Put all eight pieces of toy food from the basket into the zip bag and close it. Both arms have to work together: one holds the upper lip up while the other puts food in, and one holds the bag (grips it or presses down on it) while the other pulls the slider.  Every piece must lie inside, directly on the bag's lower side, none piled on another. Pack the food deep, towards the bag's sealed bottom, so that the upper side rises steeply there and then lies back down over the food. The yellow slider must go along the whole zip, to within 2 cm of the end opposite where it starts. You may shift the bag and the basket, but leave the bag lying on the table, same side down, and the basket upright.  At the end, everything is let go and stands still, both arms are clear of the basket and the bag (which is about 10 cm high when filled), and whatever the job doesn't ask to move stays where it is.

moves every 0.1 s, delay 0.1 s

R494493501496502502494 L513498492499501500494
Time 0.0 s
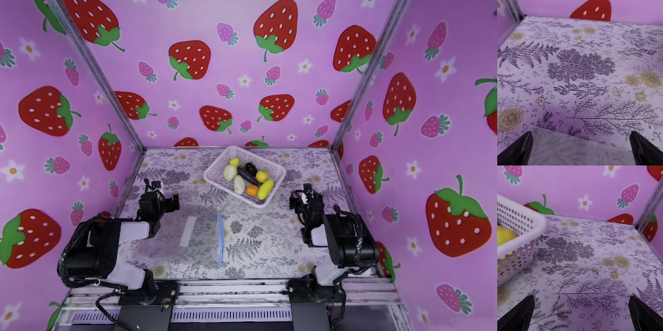C551 R564701373502530595599488502093 L407708371493551585599497511093

R488487502492505504494 L526497484498501501494
R483478505490507506500 L536494477497502501500
R490479506491508506500 L525492482
R494491502487510506493 L520494482497497501493
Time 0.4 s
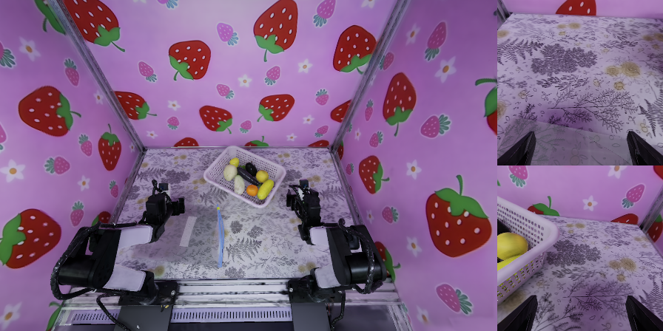C551 R558695374501534594600491502088 L417707367497553585600498504088

R495500498483511506493 L522498478496496502493
R490494499483511507500 L528498474495497502500
R493489500488510506500 L521498478496497501500
R496490498488511506494 L516500478495496502489
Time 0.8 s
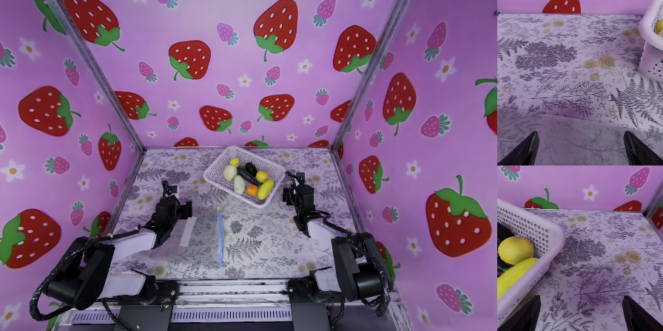C551 R553692375505547588600497496081 L430705360500555584600499501081

R496494496486511506494 L519501477494496503489
R493492498485511506500 L527498475494498504494
R495491499489510505500 L521494483496497503500
R496497497488510505494 L519491486496496503488
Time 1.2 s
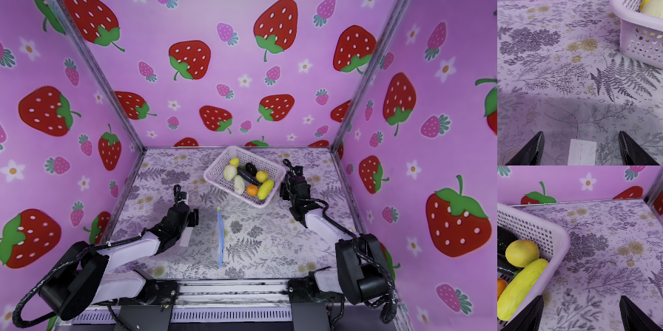C551 R550688376508557582599502489075 L439707351501561579600502497071

R496503495485510505494 L521492485495497503488
R493501497484511506500 L528494480493499504494
R495497498488509505500 L521496483494499504500
R495498496488510504493 L518501483493497505489
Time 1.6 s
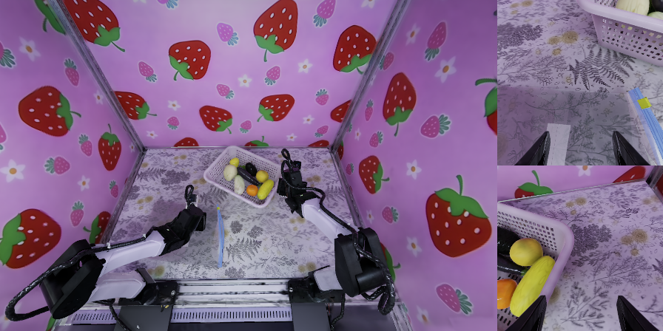C551 R547688377510568573598506482070 L450705346503565576600503493060

R496500495486510504493 L519504480493497506489
R492498497485510505500 L526504478493499506494
R495497496488509504500 L520501483495499505500
R495498494488509504494 L517503484496497504489
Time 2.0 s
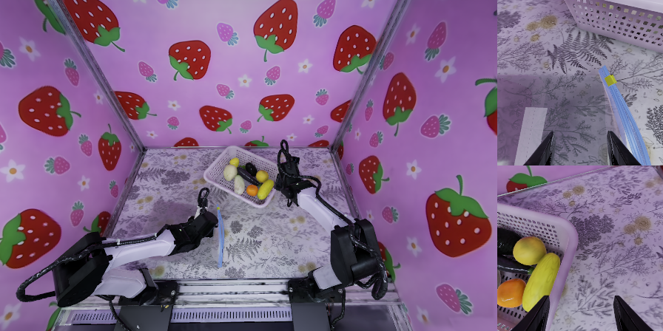C551 R545687377511575565596507474063 L458707340503571571599506489049

R493499493486509505494 L519505483496496505489
R490498495485509506500 L526507480496497505495
R491498494487507505500 L520504484498498504500
R491502491486507505494 L517503486499497503494
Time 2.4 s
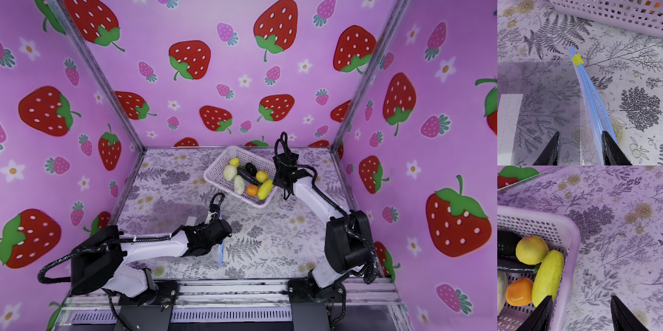C551 R542686378512583555593509465058 L469710333503575566599508486039

R491506490486507505494 L515503487499496504494
R489506493487507505500 L518504487500496504500
R490505492488506505500 L516503488500497504500
R491503492489505504500 L509502491501497504500
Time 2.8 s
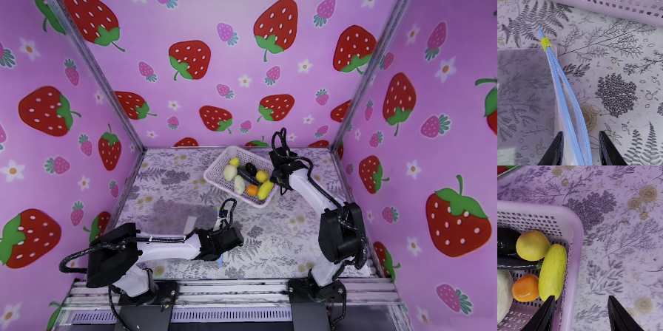C551 R539687378512589545591509459052 L477713328503577564599508486034

R494501492492504503500 L503499496501497504500
R493503493491504503494 L499497499502497504500
R492505493490504503494 L496495501502497504500
R490506495490504504500 L495495502502498504500
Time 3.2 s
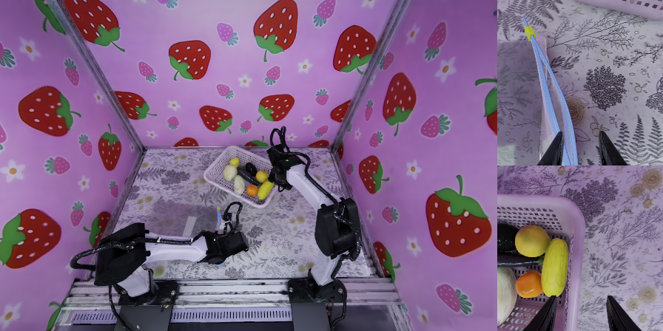C551 R537688378510592539589509455047 L479714326502578563599508487034

R490507494490504504500 L495495502502498504500
R491506493490504503500 L495496502503498504500
R491505494491504503500 L495496502503498504500
R492504493492504503500 L496496502502499503500
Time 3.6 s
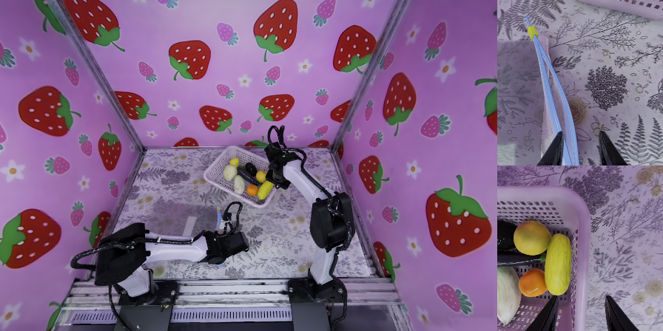C551 R535690379508594532587509451046 L478713326500577564599510488034

R495503492493503502500 L497498502
R497501492494502501500 L497499501
R498500493496501500500
R498499494496501500500
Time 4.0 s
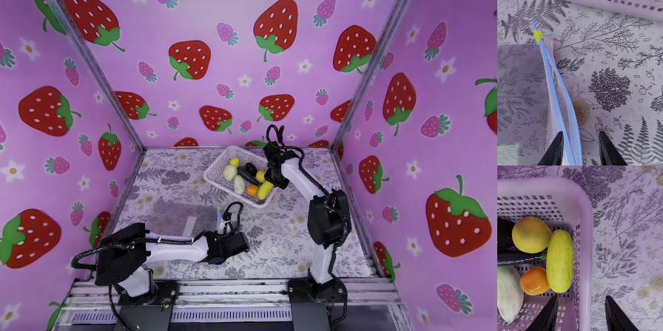C551 R534691378507595529585509449046 L477713327498576564599512489034

R499500494497500500500
R499500494497500500500
R499500495
R499500497
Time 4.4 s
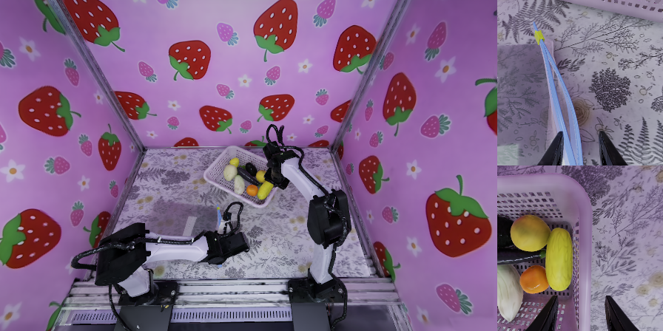C551 R534691377507596527585508449046 L477713327498576564599512489034

hold
hold
hold
hold
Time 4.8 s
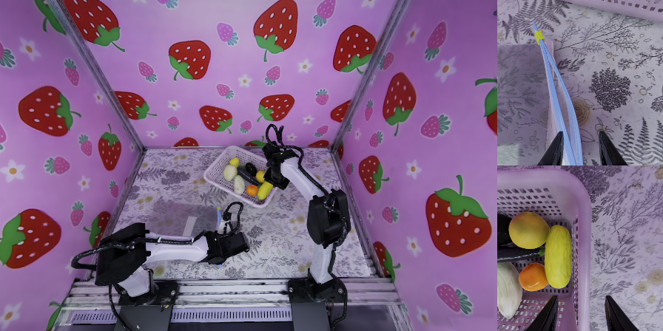C551 R533691376507596527585508449046 L477713327498576564599512489034

hold
R500511501 L498508500
R501523501 L496516501
R501534501 L495522501
R502541500 L493528500
R501529503 L495525501
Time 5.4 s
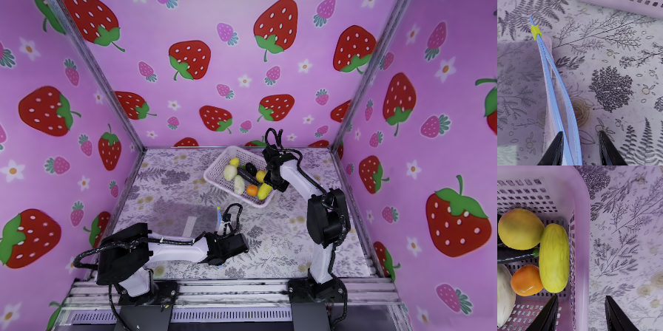C551 R534697376508596525585507448046 L477716326499576565599511489034

R500516505 L498521501
R500505505503500501500 L500514501
R501503503 L500509501
R502503500501500500460 L498507500
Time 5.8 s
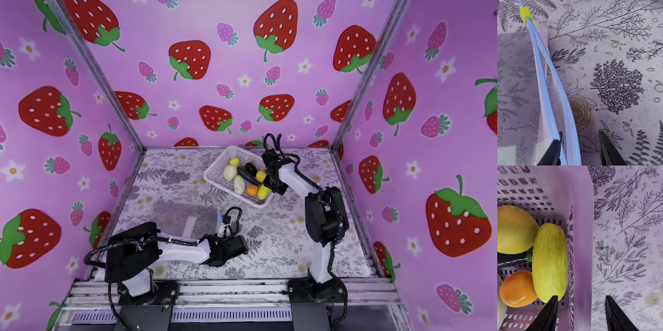C551 R533701377507596526585508449046 L477720327499576565599511489034

R502504499501500500460 L496507500
R502503499500500500474 L496507499
R502503499500500500483 L495507499
R501503499500500500483 L496507499499501502466
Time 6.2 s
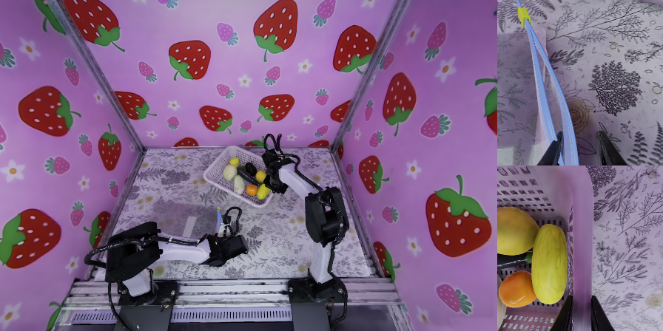C551 R533701377507596527585508449018 L477721327500576565599510489034

R500503498500500500483 L497505499499501501466
R502501499 L499503499500500500487
R505500501499499499490 L499503498
R509500502499497499490 L499503498
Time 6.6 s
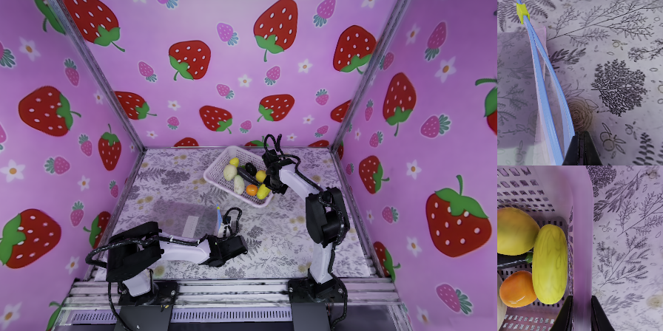C551 R533701377507596528585509449018 L476721327499576566599512488004

R513500504499496499490 L499503498
R519500507499494499490 L499503498
R524500509499494499490 L499502498
R526500510499494498490 L499497498
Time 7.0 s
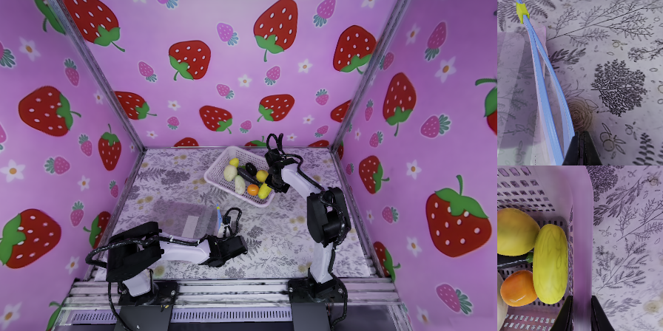C551 R535701378505596528587510452018 L476721327499575566599511488004

R527500510499493498490 L499492498
R526499510499493498490 L499482498
R525499510499492498490 L500472498
R522499510499493497490 L501472499
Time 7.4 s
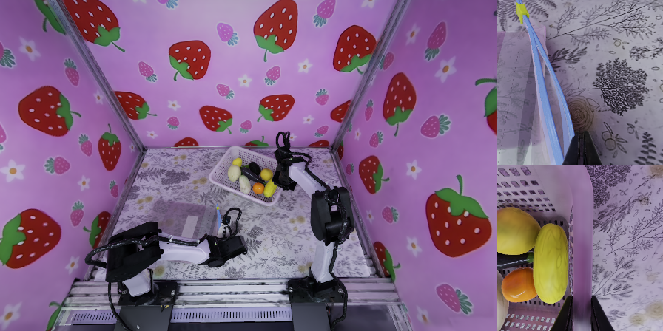C551 R543701381502596529590510458018 L475721326497577564598514488004

R520499509499493497490 L506474502
R511500506499495497490 L508480503501500497496
R504500503499497497490 L508482503502500497496
R502500502499498497490 L510482504502500496496
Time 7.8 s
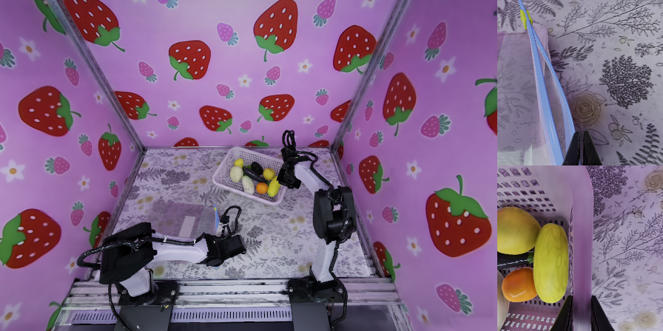C551 R546701383501596529592511462018 L474719326496578563598515488004

R502499501499498497490 L509484504503500495496
R503500502499498497529 L506489504502500497496
R503500502499498497529 L502495502
R503500502499499497523 L501498502
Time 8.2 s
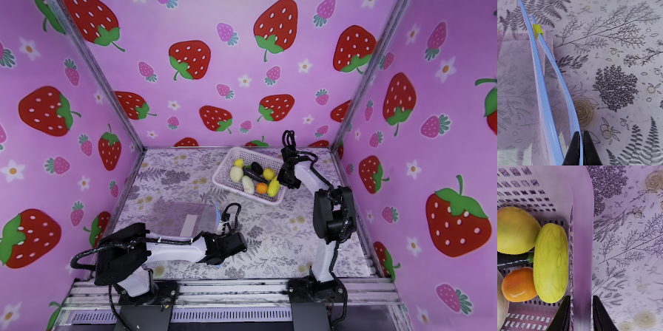C551 R546702383501596528592510462045 L476715327499577564599512488004

R503497502
R503486502
R502477503
R501477503
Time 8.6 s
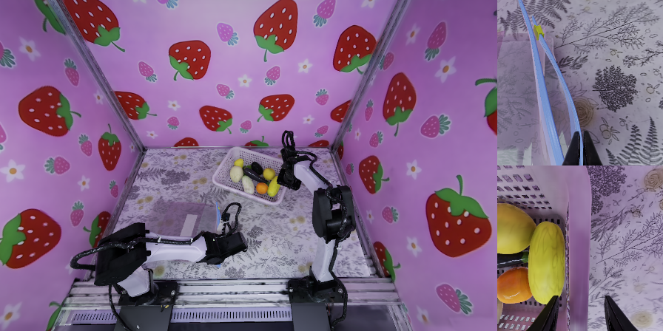C551 R547701383503596527592508463045 L476715327499577564599512488004

R501479501
R501482498
R501480498
R501480499
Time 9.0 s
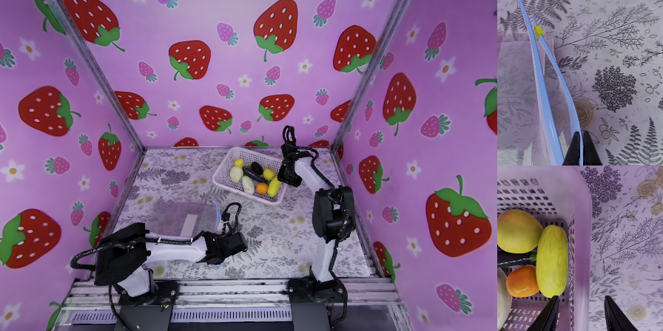C551 R547696383503596527592508463045 L476714327499577564599512488004

R501481499
R501481499
R500481500
R500481500
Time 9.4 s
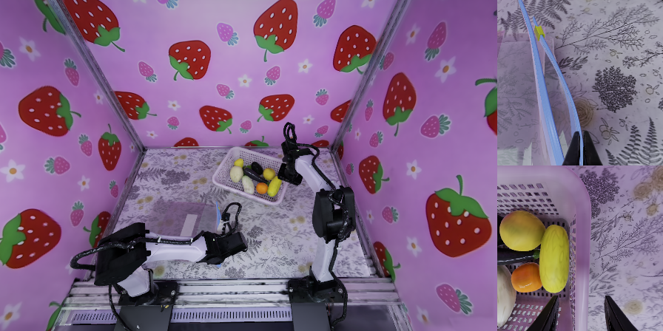C551 R547694383503596526592507463045 L476714327499577564599512488004

R500483500
R501486500
R501489500
R501489501
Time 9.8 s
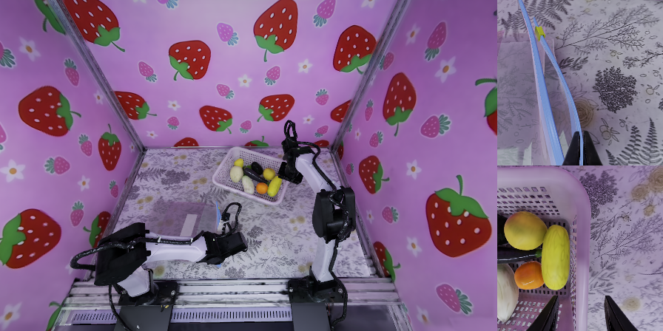C551 R547692383503597526592507463045 L476714327499576564599512488004

R500489501
R500489502
R500490502
R500492501
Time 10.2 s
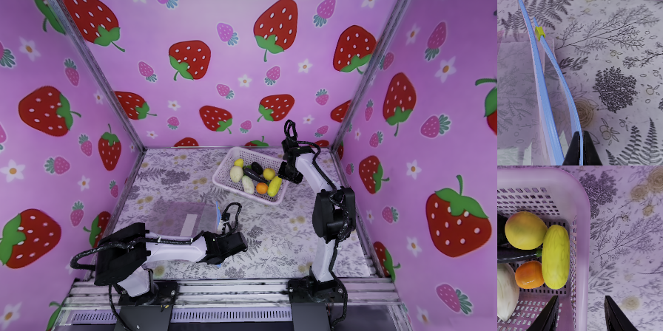C551 R547691383503596526592507463045 L476714327499576564599512488004

R500493500
R500495500
R500495500
R500496500
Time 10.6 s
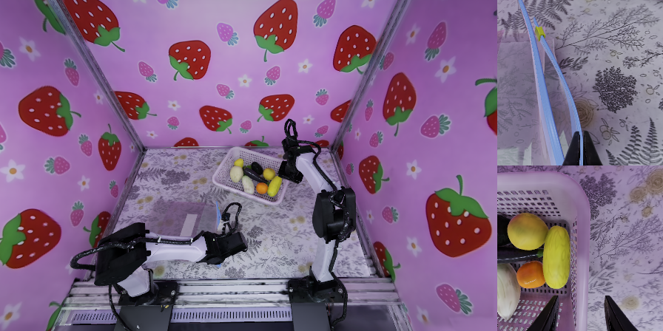C551 R547690383503596527592507463045 L476714327499576564599512488004

R500497500
hold
hold
hold
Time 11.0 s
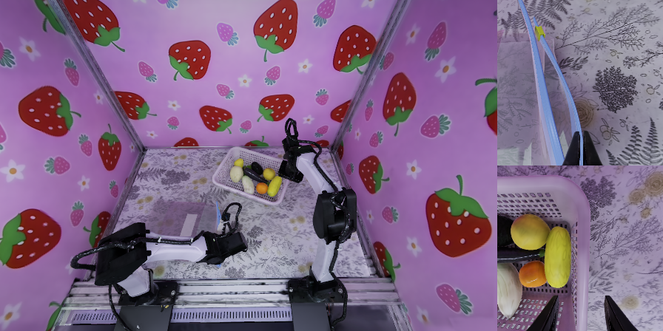C551 R547689383503596528592508463045 L476714327498576564599512488004

L500510500
L500519500
L499522499
L497522498
L495515498
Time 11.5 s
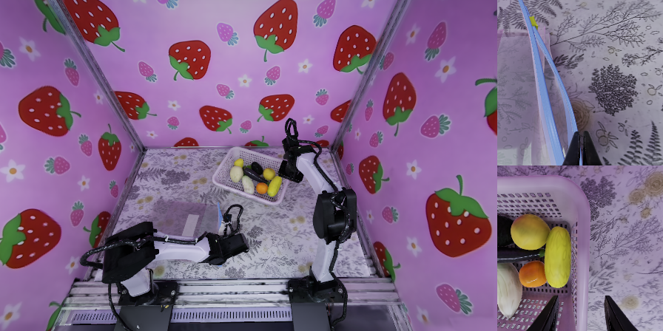C551 R547689383503596528592508463045 L477719327499576565599512488004

L495509498
L494506498500500500514
L493506498500500501512
L492506497499500502510
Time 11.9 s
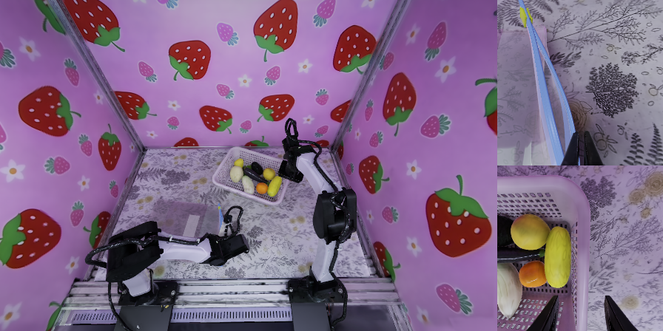C551 R547689383503596528592508463045 L478720328500576565599510488015

L492505497
L493504497499500502484
L495503498499500501484
L497501499500500501495
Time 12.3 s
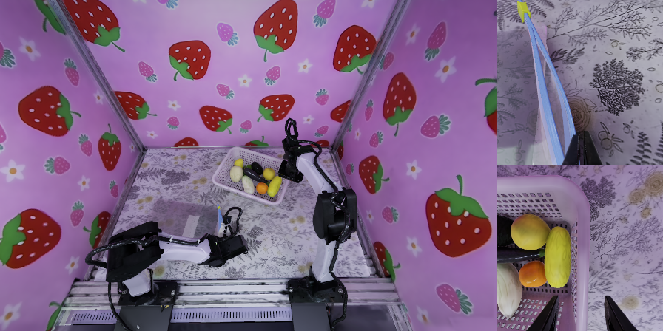C551 R547689383503596528592508463045 L477721327499576565599511488004

L498501499
L498501499
L498501499
L498501499
L499501499
hold
L500495499
L500490499
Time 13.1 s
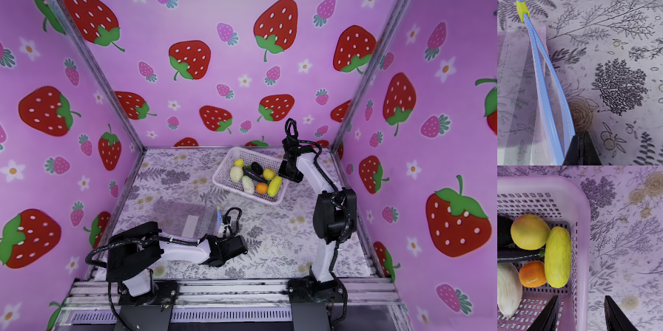C551 R547689383503596528592508463045 L476721327499576565599512488004

L500480499
L502470500
L506472501500500497496
L509479502500500496496
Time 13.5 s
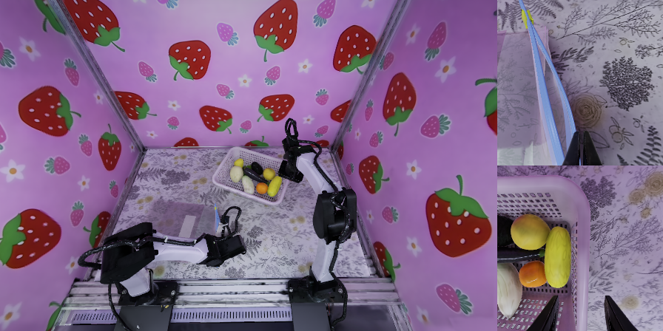C551 R547689383503596528592508463045 L474717326496576564598515488004

L509487502500500496496
L509490502500500496496
L510490503501500496496
L511490503501500495496
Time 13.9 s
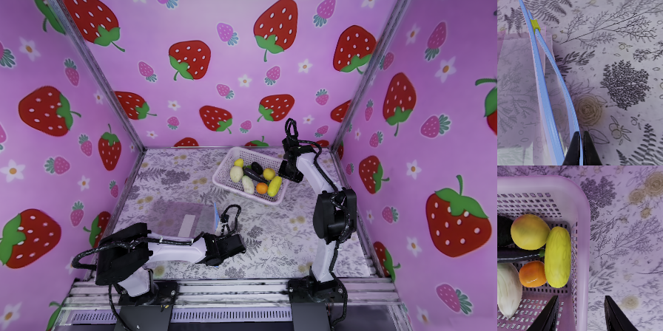C551 R547689383503596528592508463045 L474716326496577564598515488004

L511490503501500495496
L508492502500500496496
L505495501
L502499500
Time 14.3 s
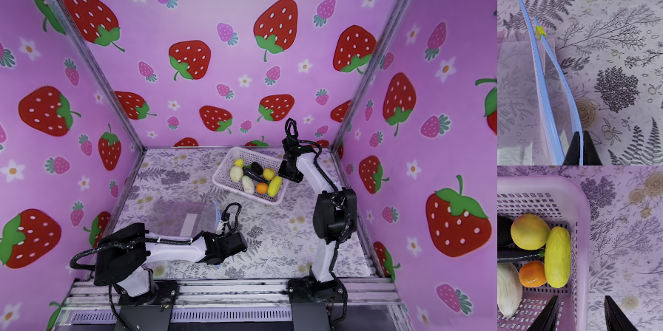C551 R547689383503596528592508463045 L476714327499576565599512488004

hold
hold
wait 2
R493502500501495499508 L510489498500500496496
R487502499502490499508 L519478497499501491496
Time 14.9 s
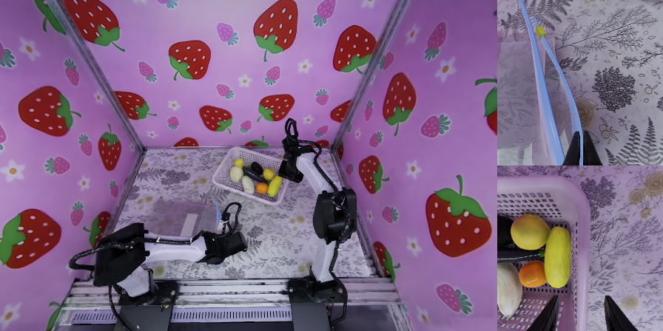C551 R547689383503596528592508463049 L476714327499577564599512487004

R481503498503486498505 L528467496499501486496
R483504498503487498500 L523472496499501488496
R484503497503486498507 L513470496499501490496
R485501498504485498506 L503468496498500492496
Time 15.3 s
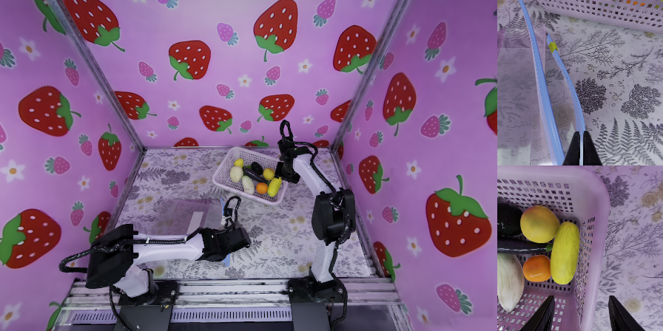C551 R542690383502596529596506474056 L484704327509576564599499486004

R484500498504483498500 L498460497498500492496
R486499498504486499500 L500464499499500492496
R486498499504485499505 L496465499498500493496
R487498498504485499505 L491467500498500494496
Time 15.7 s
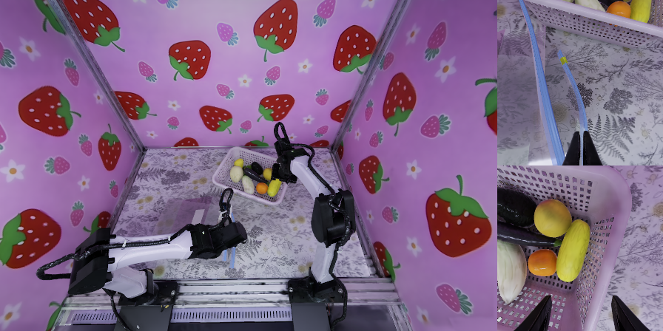C551 R539689383500595532599505487061 L484692326517576563598490485004

R485498498504483499500 L488462501498500494496
R486498497503485500500 L492467502499500494496
R486498498504484500500 L488468502499500495496
R485498497504484500500 L483470502498501496496
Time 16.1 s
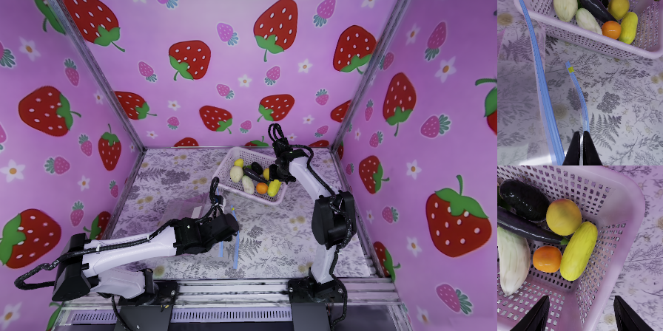C551 R536688383498594535600502499064 L481680326522575562597482487004

R484498497504482500500 L478466503498501495496
R485498498503485500500 L483470502499502495496
R486500498504484500500 L482472502499502496496
R486501498504483500500 L479476502499503497496
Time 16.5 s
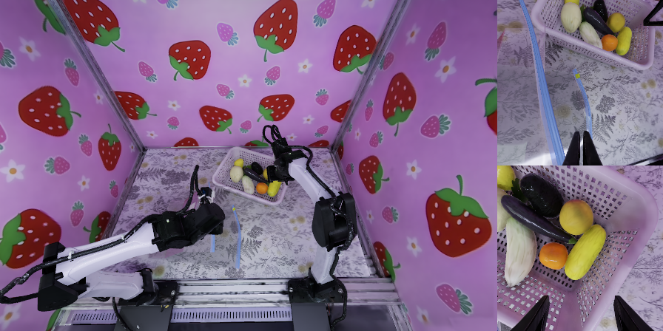C551 R534687382495593537599500513064 L474670327526574562596475488004

R485501497504481500500 L473473504499503497496
R486500498504484500500 L479476502500503497496
R486501498504484500506 L478477502500503497496
R487503498504483500506 L476480502500504497496
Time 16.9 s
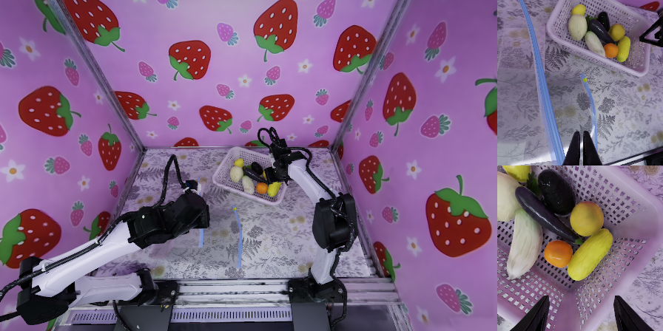C551 R532688382492592538597498525065 L466662328529573562595472490004

R486504498504482500500 L469478505499503497496
R488503498504485501500 L477480503500504497496
R488505498504484501500 L478481502500505498496
R488506498505483501500 L476485503500506499496
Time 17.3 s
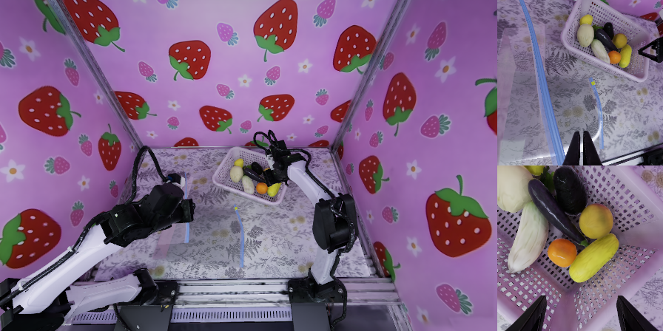C551 R530689382489591539592495539069 L455655330531573561594468491004

R488507499505481501500 L469483505500505498496
R489505499504484501500 L478485503501506498496
R490506500505484501500 L479486502501508498496
R491508500505483501500 L477489503501509499497
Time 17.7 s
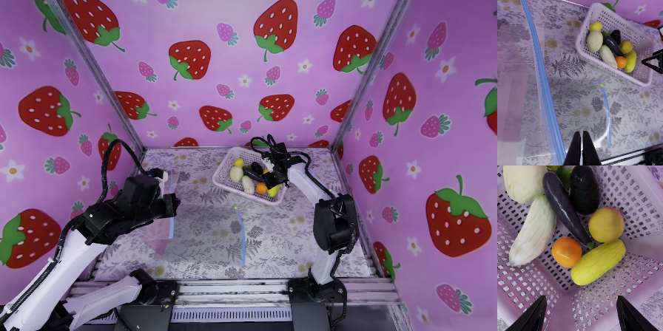C551 R528691381485591539586493550069 L444652332530573561594466494003

R492512499505481501500 L469488506501507499497
R492509499504484501500 L480488504502508499497
R492508500504485501500 L485489503503510499497
R493507501504486502500 L486492504503511499497
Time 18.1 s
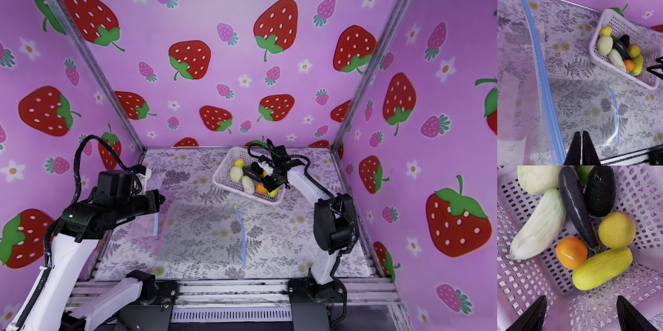C551 R526694381481590539577489563069 L431649333530574561594466495003

R494509500504487502500 L483493506503509499497
R495510499503488502500 L486493506503509500497
R495509499503489502500 L493493506503510500497
R495507500502491502500 L495494507503509499497
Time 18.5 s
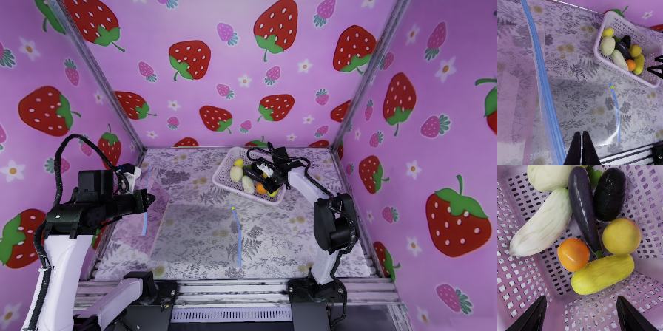C551 R526695381478589539570487570069 L423647333530574561594466495003

R495507499502492502500 L497495506503508499497
R495509499502491502500 L501495506504507499497
R495513498502489501500 L504496505503506499497
R495514498502487501500 L504496505503505499497
